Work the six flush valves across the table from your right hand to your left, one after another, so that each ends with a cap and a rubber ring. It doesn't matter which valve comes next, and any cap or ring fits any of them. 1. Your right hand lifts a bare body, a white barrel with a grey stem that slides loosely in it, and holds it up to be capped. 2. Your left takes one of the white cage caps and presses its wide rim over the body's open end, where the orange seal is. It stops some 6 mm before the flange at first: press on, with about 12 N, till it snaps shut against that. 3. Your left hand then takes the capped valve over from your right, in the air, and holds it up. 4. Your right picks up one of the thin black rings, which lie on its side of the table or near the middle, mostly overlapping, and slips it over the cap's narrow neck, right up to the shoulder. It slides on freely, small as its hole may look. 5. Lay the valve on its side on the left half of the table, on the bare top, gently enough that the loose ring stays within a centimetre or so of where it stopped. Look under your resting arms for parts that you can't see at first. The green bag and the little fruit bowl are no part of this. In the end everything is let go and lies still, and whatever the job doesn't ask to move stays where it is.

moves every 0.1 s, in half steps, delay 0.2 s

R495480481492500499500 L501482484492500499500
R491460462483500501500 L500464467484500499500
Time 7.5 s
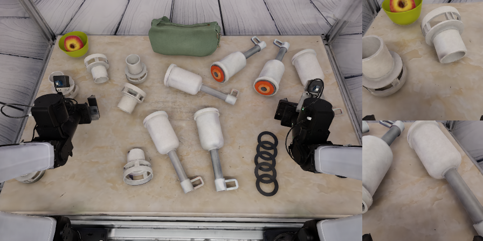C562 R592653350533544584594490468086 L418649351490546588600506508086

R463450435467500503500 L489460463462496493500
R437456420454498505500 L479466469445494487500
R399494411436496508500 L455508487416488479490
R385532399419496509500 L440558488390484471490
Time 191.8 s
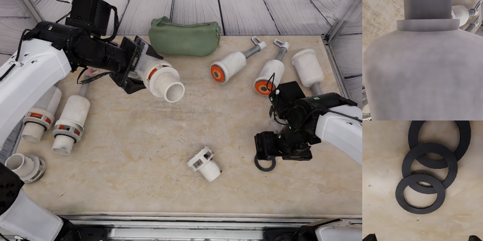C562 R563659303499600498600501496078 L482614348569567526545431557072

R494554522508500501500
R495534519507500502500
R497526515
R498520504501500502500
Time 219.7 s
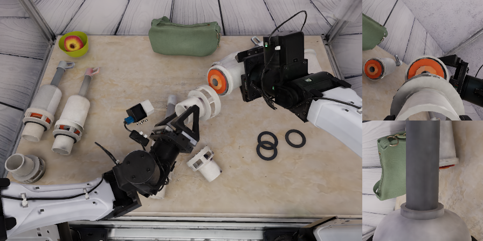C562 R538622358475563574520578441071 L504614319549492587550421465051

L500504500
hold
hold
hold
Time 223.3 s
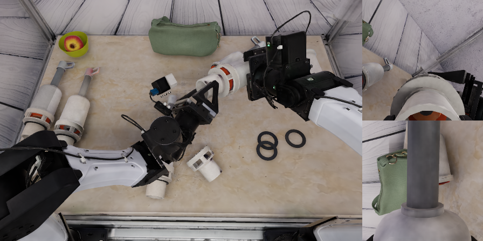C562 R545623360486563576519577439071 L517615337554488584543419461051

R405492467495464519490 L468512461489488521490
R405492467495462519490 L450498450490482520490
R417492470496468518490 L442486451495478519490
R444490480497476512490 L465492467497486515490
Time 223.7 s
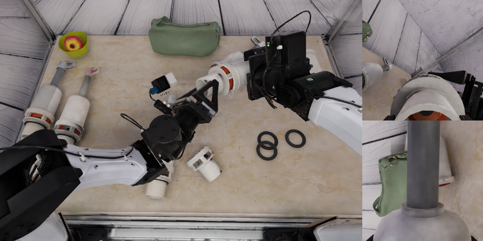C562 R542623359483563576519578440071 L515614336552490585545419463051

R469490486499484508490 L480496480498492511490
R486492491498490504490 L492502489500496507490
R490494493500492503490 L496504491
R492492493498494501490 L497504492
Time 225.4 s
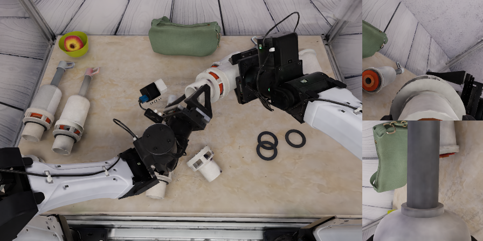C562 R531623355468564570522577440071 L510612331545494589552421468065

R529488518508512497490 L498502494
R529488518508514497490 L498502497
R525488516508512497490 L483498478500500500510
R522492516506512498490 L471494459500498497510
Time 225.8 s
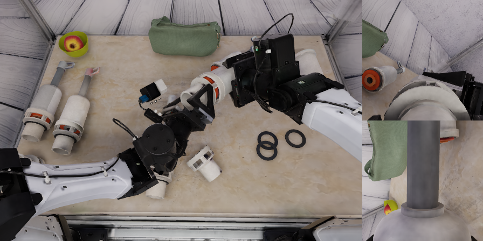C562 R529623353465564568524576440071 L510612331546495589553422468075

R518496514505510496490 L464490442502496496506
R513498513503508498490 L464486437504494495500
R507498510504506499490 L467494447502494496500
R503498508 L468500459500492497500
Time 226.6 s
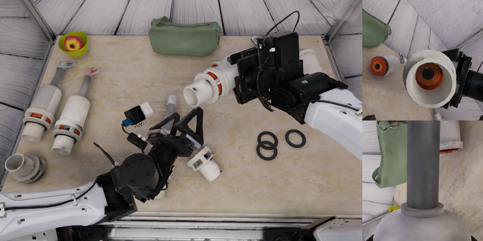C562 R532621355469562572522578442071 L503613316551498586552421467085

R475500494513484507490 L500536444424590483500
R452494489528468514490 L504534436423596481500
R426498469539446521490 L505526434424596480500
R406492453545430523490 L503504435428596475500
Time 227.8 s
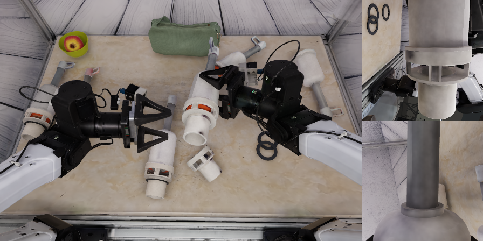C562 R510616341419526552518596480071 L491614308599511503511402515085

R483510481498484501490 L503480510504502495500
R485514484497486500490 L503482513
R486516485497488500490 L503486513
R486516485497490500490 L502490509
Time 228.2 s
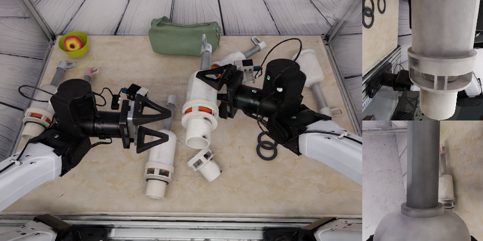C562 R508614338415522547516597484071 L491612307600510499510402515085

R489516488497492500490 L501496504
R491514492497494500490
R495510494
R499508496
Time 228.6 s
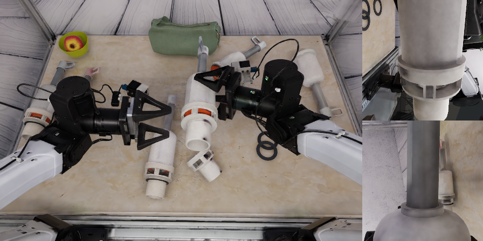C562 R507614337413522544516597483071 L492611309600508500508401514085

R500504497
R502504499
hold
hold
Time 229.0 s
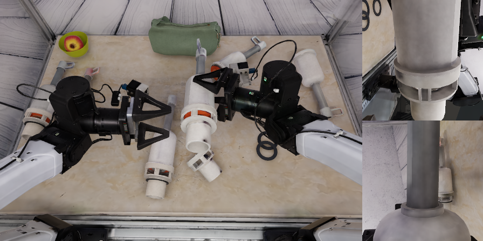C562 R506615336412522543516597483071 L492611309600508500508401514085

hold
L510506520
L519512541498498501500
L532514561498496501500
L538512569498496501500
L550504562502494499500
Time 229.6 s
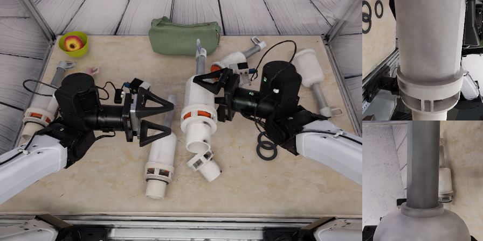C562 R506616336412522543516597483071 L493613313600509500509402516085

L560500552503494498500
L569498531504496499500
L569498521504496499500
L558496511
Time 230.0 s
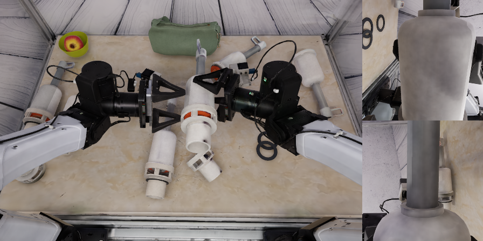C562 R506616336412522543516597483071 L500615323600510502509402517085

L546496505
L528496501502498499500
L516494501
L508496501
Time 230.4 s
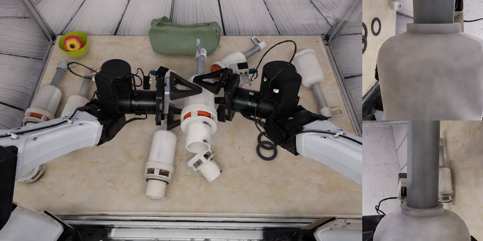C562 R506616336412522543516597483071 L509615324600510502509402516085

L507498500
L507498500
L507498500
L506500498
L504500499
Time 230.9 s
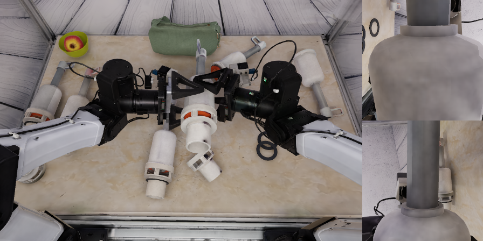C562 R506616336412522543516597483071 L509615324600509502509402516085

L503500500500500500469
L500500500500500500469
L500500500500500500482
L500500500500502500483
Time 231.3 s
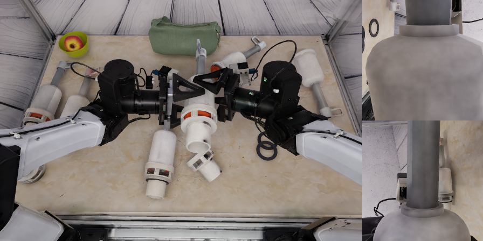C562 R506615336412522543516597483071 L510615324600509502509402516072

L500500500500500500483
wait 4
R500500500500500500515
R500500500500500500515
R500500500500500500513
L500496497
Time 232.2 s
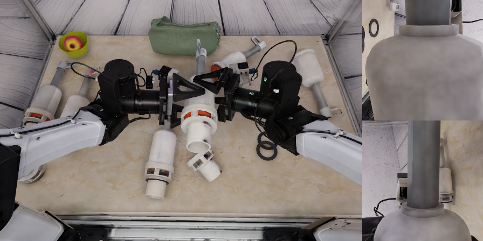C562 R506615337412522543516597483078 L510615324600509502509402516072

R502504499 L500496497
R500504497 L500496497
R521498481498498497500 L499496498
R545490466496494498500 L499496498
R564488452496494498500 L499496498
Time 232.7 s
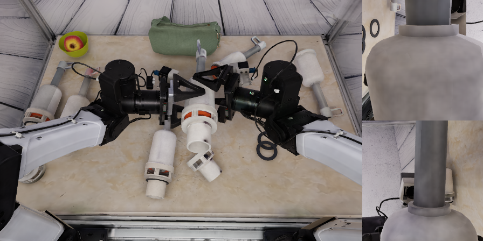C562 R506615337412521543516597484085 L510616324600509502509402516072

R572490450496494498500 L499496498
R560498454493494498500 L499496498
R548510458490492497500 L499496498
R550564447477486473493 L478516507492492519490
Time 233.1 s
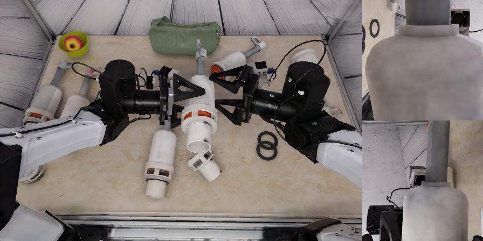C562 R517610332413520544515598486085 L510616324600509502509402516072

R557610434461480449493 L458534517482484536490
R577632419453472422495 L427538530474474555490
R595630407453464405500 L406536544473466566490
R611628418456466396500 L394532553471462570490
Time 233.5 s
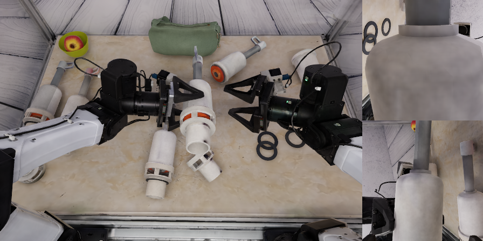C562 R526616327415534540528594480079 L508619324598519504518404523072

R624630425456468390500 L392536550465462569490
R629620435459472390500 L393538544458464567490
R630608443463476392500 L393542544451466565490
R631598451466478393500 L417528553464472548490
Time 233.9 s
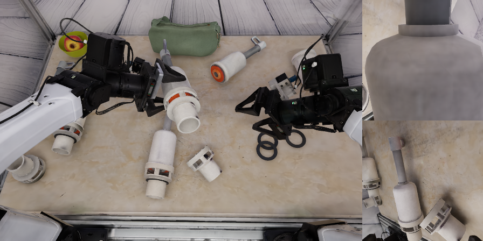C562 R540632322437574524569568474078 L495616335586547520537415538072

R631592458467480394500 L439508559476478531490
R599576462471484416500 L463506531486488518490
R572562465474488437500 L478506511490494510490
R545538470480492460500 L486516495490498507490
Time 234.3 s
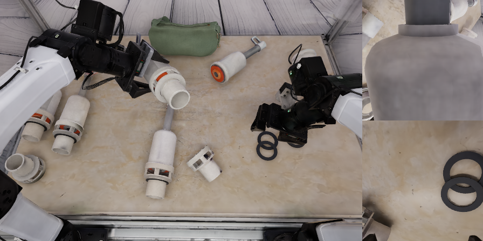C562 R557648317478597509594524475078 L485614347571565526546429553072

R530526470482496476500 L490518493491500504490
R521518471483498485500 L492514499492500503490
R515516471484498489500 L493512500
R513516470483498491500 L494510502
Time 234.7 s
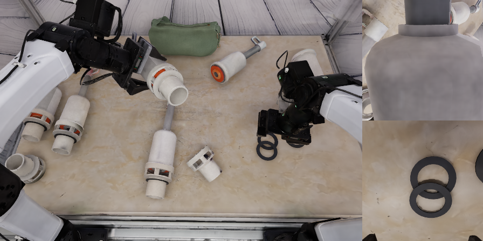C562 R563653317494600506597507478078 L484614347569568526547431555072

R510514470484498492500 L496506501
R509514473485498494500
R506508478489500496500
R502504486493500498500
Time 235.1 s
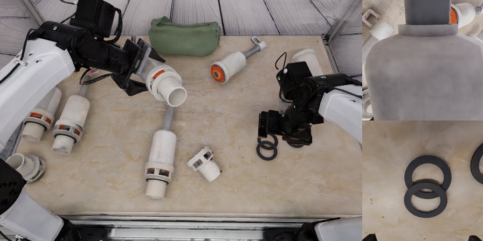C562 R565654316497600503598503478078 L483616347568569524548433557072

R501500494
hold
hold
hold
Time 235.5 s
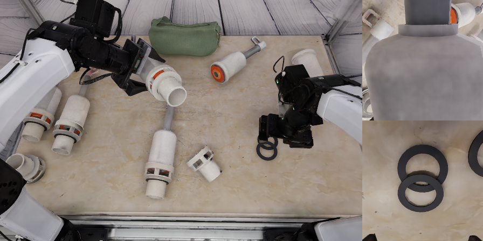C562 R565654313499600499598501479078 L483615347568569524548433557072

hold
R495524514507500502500
R494548525512502503500
R492574526512502503500
R490586530512502503500
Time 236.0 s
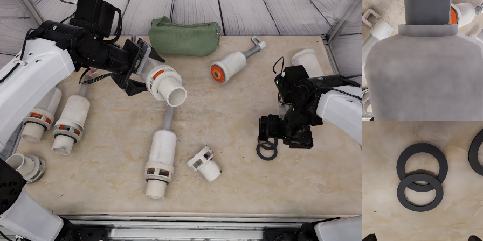C562 R565656313499600499598501479078 L483615347568569524548433557072

R492570526510500503500
R495552519510500503500
R495532516510502503500
R496522511507502502500
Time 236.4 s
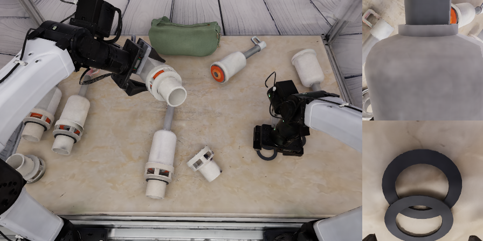C562 R565669313499600498598500479078 L483615347568569524548433557072

R497518502501502502500
R498516494498502501500
R499510496
R499510496
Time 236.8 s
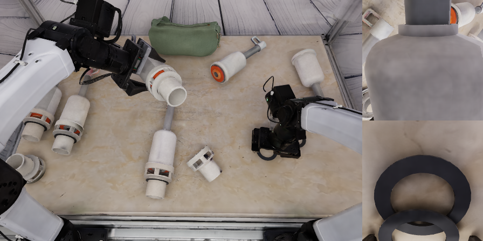C562 R565672312499600498598500479078 L483615347568569524548433557072

R499510496
R499510496
R499510496
R499510496
R499510496498502501469
R499510496498502501469
R501508494499502498483
R501508492497502500485
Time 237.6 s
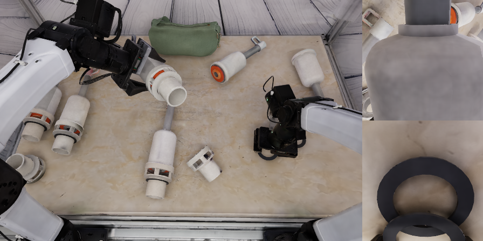C562 R565673313499600499598501479064 L483615347568569524548433557072

R501508492497502500485
R501508492497502500485
R501508492
R501508492
R501508492
R501508492
R501508492
R501508492
R501508492
R501508492
R501508492
R501508492
R501508492
R501508492
R501508492
R504480482492500499490
R504452472488500497490
R489412476494498499490
R471374492505496504490
R431350518533488513490
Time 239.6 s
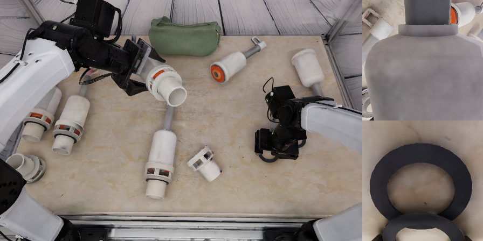C562 R565671310499600494598499479063 L483615347568569524548433557072

R401348525547484519490
R382358517550480522490
R377364516551480524490
R376364519551480524490
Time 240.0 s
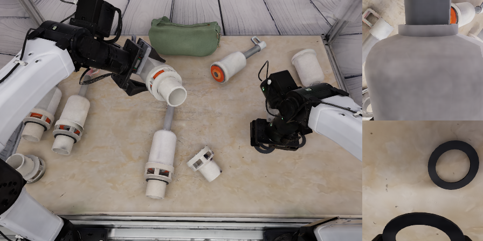C562 R554652312495599509599506490063 L483615347568569524548433557072

R376360522552480526490
R377354526558480526490
R376348532561480527490
R375342530562478528490
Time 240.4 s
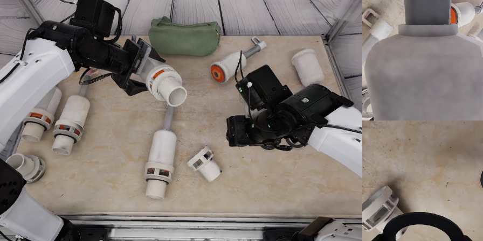C562 R534636312483595527598515509063 L483615347568569524548433557072

R371336533563478530490
R377344536559480531490
R379358539555480529490
R412398539540486522490
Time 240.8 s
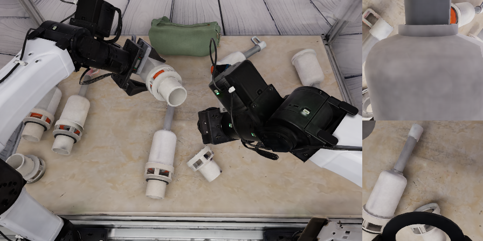C562 R513617313467583545593521529063 L483615347568569524548433557072

R441428538526492518490
R467444530519498515490
R480446523515498513490
R485444519515500513490
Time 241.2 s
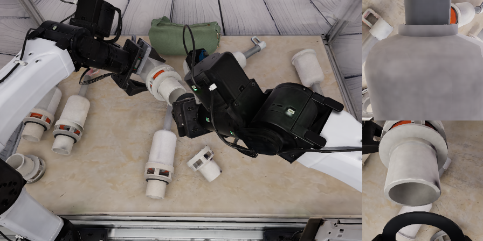C562 R501609316459575552589522539063 L483615347568569524548433557072

R488444517515500513490
R488448517515500513490
R489450516514500512490
R491454514513500513490
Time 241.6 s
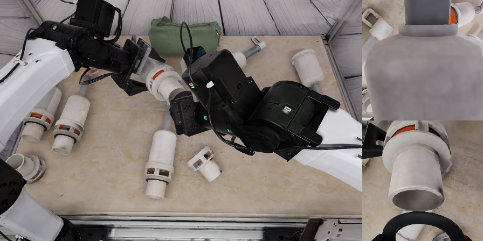C562 R500608317458574553589522540063 L483615347568569524548433557072

R493464510510500510490
R498482504506500505490
R502490499
R503492498
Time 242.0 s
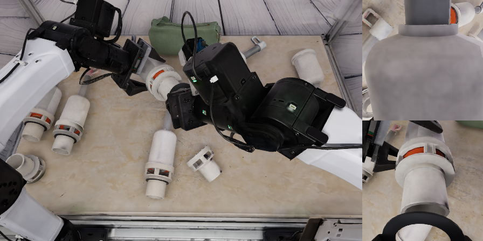C562 R498603319455569556588524541063 L483615347568569524548433557072

R503494498
R503496498
hold
hold
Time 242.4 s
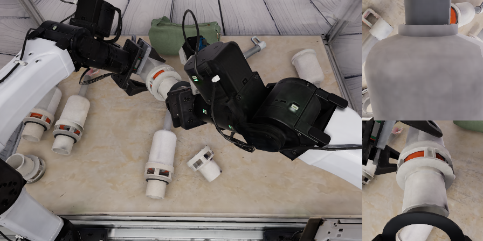C562 R498602319454568557588524541063 L483615347568569524548433557072

hold
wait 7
R493516508490492500490
R485528514480482500490
R481530535486486501490
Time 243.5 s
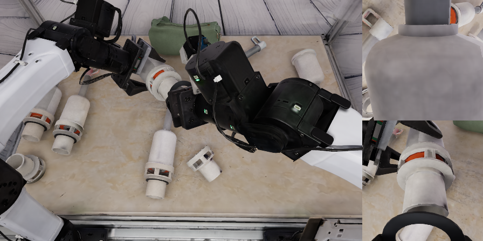C562 R498602319454568557588524542063 L483615347568569524548433557072

R475532549492492499490
R478528524500496503490
R483512501506500508490
R488518484501498504490
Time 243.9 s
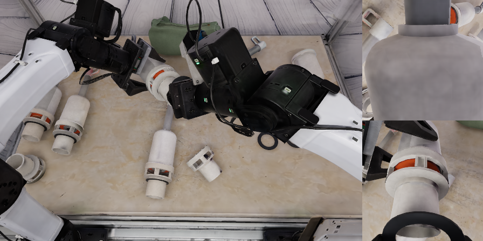C562 R498605325453570553587526542063 L483615347568569524548433557072

R492530476493498498490
R486528485494498499490
R486528491
R484516505509504508490
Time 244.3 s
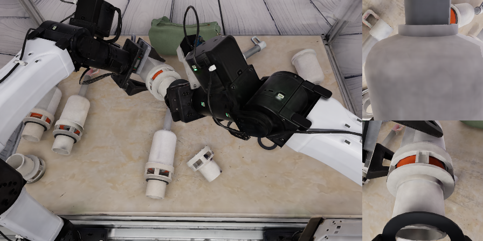C562 R496607323452569553586526544063 L483615347568569524548433557072

R482498516523508517490
R483494523533510523490
R483486528535512523490
R481486535534510522490
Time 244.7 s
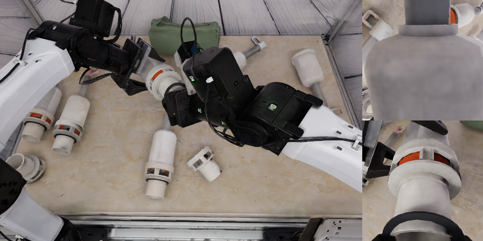C562 R495609324450565557586526545063 L483615347568569524548433557072

R480486540533510520490
R482488539531510517490
R482488536529508515490
R480474540540512520490
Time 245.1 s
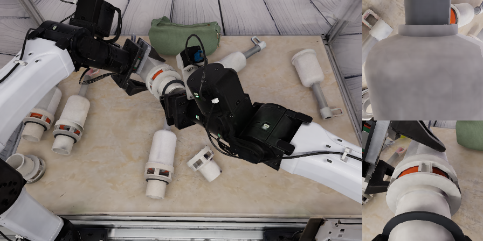C562 R493610328448552567585527545063 L483615347568569524548433557072

R478464547551514527490
R482488539533512517490 L499502496
R486514531514506505490 L501504494
R489512521504504502490 L501504494
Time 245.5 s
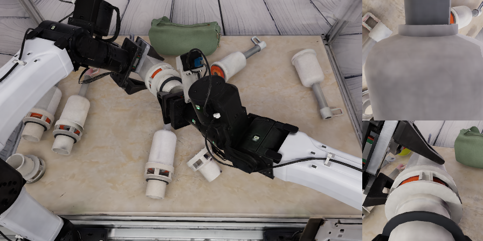C562 R491610331447539576585525546063 L482615348568569526547432557072

R491508514 L501504494
R493506510 L502502496
R494506509
R494506509
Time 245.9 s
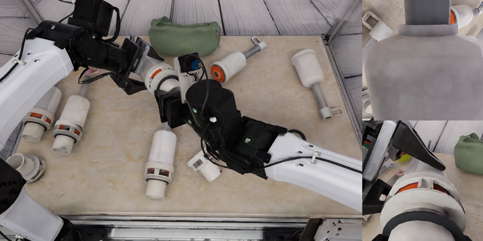C562 R490611333448536577585525546063 L482615348568569525547433557072

R494506509
R496504508
R498502507
R501500504
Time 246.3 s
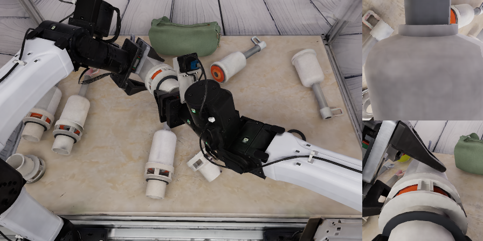C562 R489611334448536577585525546063 L482615347568569524547433557072

hold
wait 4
R501498502500500500514
R501498502500500500514
R501500502500500500511
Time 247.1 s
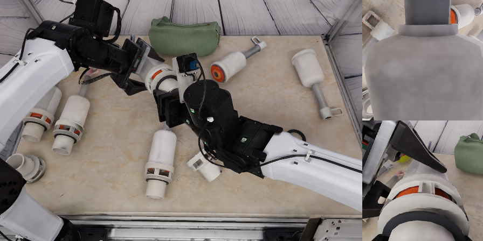C562 R489612334448535578585525546064 L482615347568569525548433557072

R498504494
R496506491 L496500505
R496506491 L496500505
R517494467498498497510 L496500505
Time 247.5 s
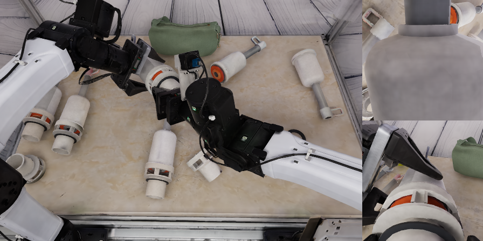C562 R490611335449534579586526545075 L483615347568569524548433557072

R538482441496500495510 L498500504
R555474418496502495506 L498500504
R562468407 L498500504
R557482419495504496500 L498500504
R549502432492504493500 L498500504
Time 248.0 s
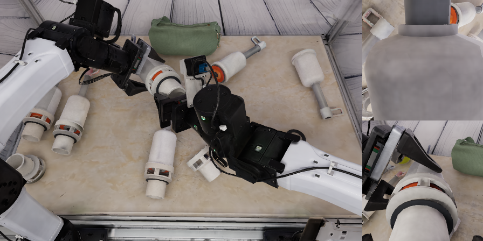C562 R494606328448533579585525546085 L483615347568569524548433557072

R543538484482514499500 L469530496495518516490
R545562529474524505500 L440562488488538534490
R560586575461540512500 L403586491484556552490
R572604601453550514500 L373600489483568563490
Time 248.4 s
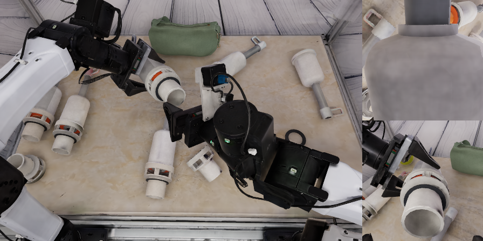C562 R499601320449533579586527544085 L482617347567571521552435555072

R577606605449554516500 L359596497489570571490
R573592603451552522500 L356584502496570574490
R571578599455552524500 L357572514504568575490
R571576597455554524500 L355566525511564577490
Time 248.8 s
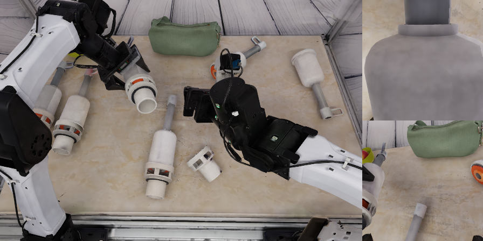C562 R512617338471548583593535513085 L466630354549587504580454539072

R570582592454554522500 L358566538517558575490
R571588589451556522500 L358566548521552574490
R574592584450556520500 L394576546520536555490
R576596580447558520500 L427592536516522538490
